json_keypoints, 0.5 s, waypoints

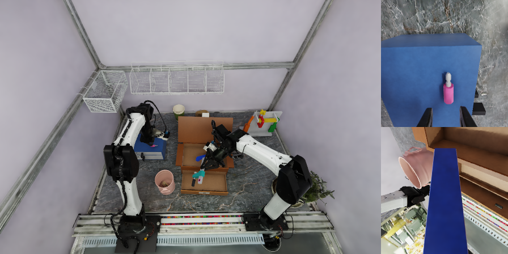R 209 -10 176, -32 70 -64, -14 -70 -70, 12. L 385 278 146, 2 0 -100, -100 3 -2, 28. Camera -115 52 888, 63 0 -77, -1 -100 -1
{"right": {"points": [247.9, -93.5, 252.8, 211.5, 1.5, 187.3, 207.2, -20.7, 165.0]}, "left": {"points": [382.8, 278.2, 265.7, 361.2, 278.9, 145.3, 409.2, 277.2, 146.2]}}

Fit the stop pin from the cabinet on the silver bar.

{"right": {"points": [248.0, -93.5, 252.7, 210.9, -2.6, 183.0, 208.2, -16.6, 169.0]}, "left": {"points": [383.1, 278.1, 245.2, 361.9, 279.7, 124.7, 410.1, 278.6, 125.8]}}
